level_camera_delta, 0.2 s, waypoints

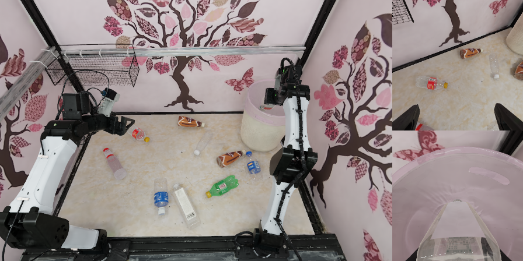R 348 585 670, 7 71 70, 99 1 -11, 55. L -292 545 511, 39 58 72, 89 -3 -46, 89. Camera 887, 0 77 63, 100 1 0

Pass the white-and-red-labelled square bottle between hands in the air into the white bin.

R504544514491500495486 L482520496492492502501
